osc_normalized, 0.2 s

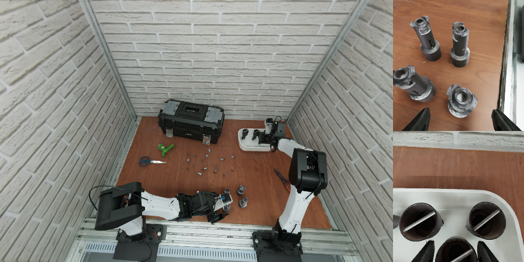R 549 -344 79, 71 2 -70, 3 -100 0, 49. L 119 -69 72, 24 -77 -60, -95 -30 0, 63. Camera -93 37 870, 64 5 -77, 6 -100 -1

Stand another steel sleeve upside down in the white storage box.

[-0.020, 0.005, 0.071, 0.001, 0.032, 0.002, -0.07, 0.020, -0.072, -0.116, 0.021, 0.006, 0.001, -0.02]
